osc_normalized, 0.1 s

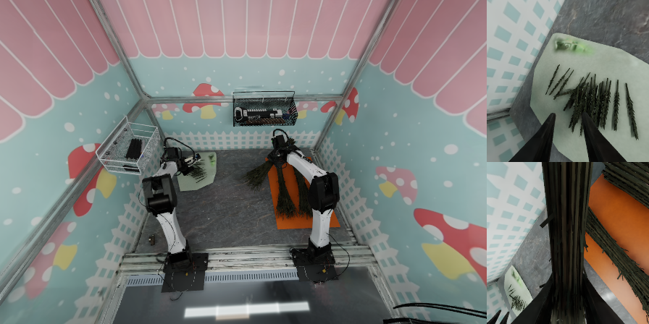R 504 -171 151, 54 4 -84, -61 -67 -43, 36. L 528 349 82, 59 -26 -77, -75 -52 -40, 39. Camera -126 55 884, 65 -4 -76, -5 -100 2

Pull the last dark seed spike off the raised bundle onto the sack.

[-0.046, -0.040, -0.013, -0.048, 0.034, 0.098, 1.00, -0.003, -0.002, -0.014, -0.001, 0.007, -0.003, 0.17]
